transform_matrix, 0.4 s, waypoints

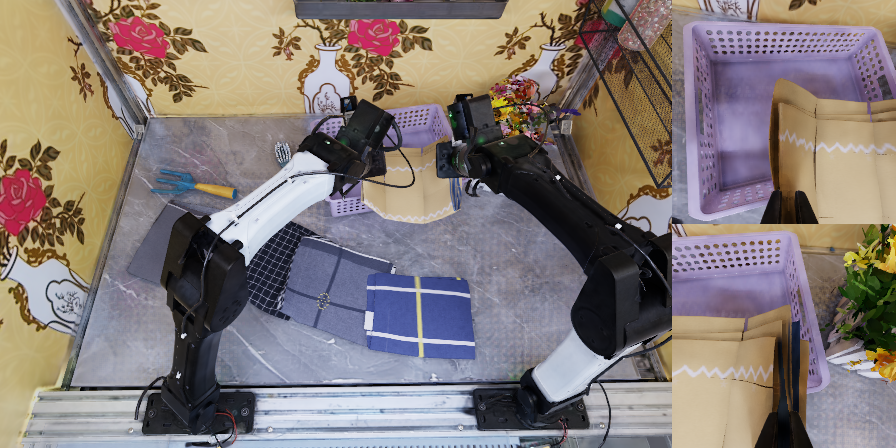R 448 -196 187, 65 -6 -75, -1 -100 7, 8. L 448 -9 190, 65 -19 -73, -2 -97 23, 9. Camera -86 44 839, 51 0 -86, -1 -100 -1
right matrix: 0.756 -0.006 0.655 0.448 0.043 -0.997 -0.059 -0.196 0.653 0.073 -0.753 0.187; gripper: 0.008
left matrix: 0.758 -0.021 0.652 0.448 0.135 -0.973 -0.188 -0.009 0.638 0.230 -0.735 0.190; gripper: 0.009

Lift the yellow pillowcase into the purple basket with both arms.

right matrix: 0.735 0.141 0.663 0.569 0.218 -0.975 -0.034 -0.172 0.642 0.169 -0.748 0.172; gripper: 0.000
left matrix: 0.732 0.141 0.667 0.533 0.269 -0.959 -0.093 0.026 0.626 0.247 -0.740 0.178; gripper: 0.000
